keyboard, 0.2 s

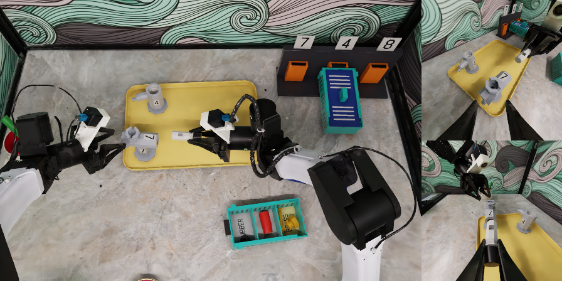R -39 780 380, -98 18 11, 11 -4 99, 20. L -224 775 370, 70 48 52, 63 -8 -77, 49. Camera 901, 0 90 43, 100 0 0

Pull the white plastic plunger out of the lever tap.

R> d10 r13 s1 i2 q4 l2 x20 L> d21 r8 s7 i4 e3 x8
